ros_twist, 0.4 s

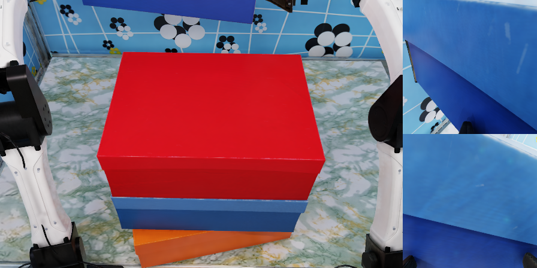R 476 -72 425, 20 97 -12, 92 -14 36, 90. L 516 277 427, 61 -78 -14, -79 -62 4, 0. Camera -262 38 791, 65 2 -76, 2 -100 0

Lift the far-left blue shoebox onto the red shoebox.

right_twist: {linear: {x: -0.211, y: -0.068, z: 0.014}, angular: {x: -0.15, y: 0.01, z: 0.07}}
right_gripper: {position: 0.090}
left_twist: {linear: {x: -0.313, y: -0.069, z: 0.031}, angular: {x: -0.01, y: -0.06, z: 0.02}}
left_gripper: {position: 0.000}
